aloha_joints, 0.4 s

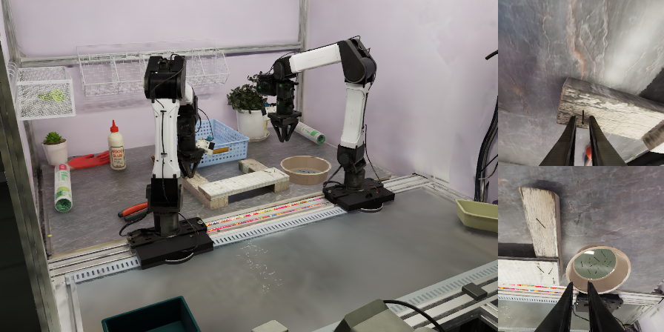R joints 27 89 72 -74 1 17, 238 -185 139, -1 -1 -100, 16 -99 1, 21. L joints -28 107 72 -54 -1 37, 294 146 47, -1 0 -100, -91 -41 0, 20. Camera -931 530 587, 83 -41 -38, -44 -90 0
[-0.497, 1.869, 1.258, -0.948, -0.015, 0.647, 0.22, 0.465, 1.549, 1.257, -1.285, 0.013, 0.295, 0.22]

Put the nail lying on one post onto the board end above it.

[-0.500, 1.869, 1.254, -0.942, -0.015, 0.637, 0.00, 0.465, 1.548, 1.257, -1.285, 0.013, 0.295, 0.21]
